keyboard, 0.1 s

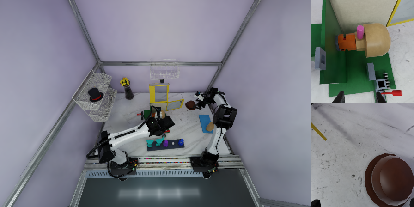R 406 773 618, -58 75 32, 53 4 85, 91. L 24 664 366, 0 70 71, 100 0 -1, 33. Camera 892, 1 78 62, 100 -1 0

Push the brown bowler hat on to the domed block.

R> d5 f2 w6 e1 l1 x1
